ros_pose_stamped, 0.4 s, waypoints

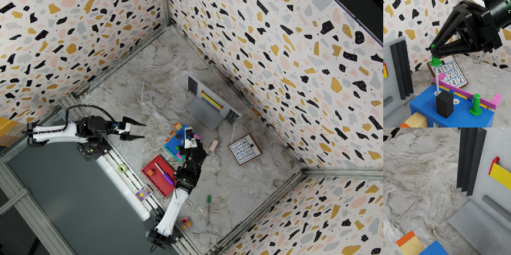R 386 -41 310, 48 73 -48, 83 -55 0, 11. L 236 98 334, 68 -73 -6, -73 -68 0, 47. Camera 289 -169 1508, 10 12 -99, 76 -65 0
right_pose: {position: {x: 0.3862, y: -0.0413, z: 0.3100}, orientation: {x: -0.757, y: -0.407, z: -0.449, w: 0.242}}
right_gripper: {position: 0.0107}
left_pose: {position: {x: 0.2365, y: 0.0981, z: 0.3340}, orientation: {x: 0.668, y: -0.287, z: 0.629, w: 0.274}}
left_gripper: {position: 0.0472}

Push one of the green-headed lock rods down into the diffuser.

right_pose: {position: {x: 0.3855, y: -0.0411, z: 0.3043}, orientation: {x: -0.752, y: -0.406, z: -0.458, w: 0.243}}
right_gripper: {position: 0.0000}
left_pose: {position: {x: 0.2365, y: 0.0980, z: 0.3339}, orientation: {x: 0.667, y: -0.288, z: 0.630, w: 0.273}}
left_gripper: {position: 0.0480}
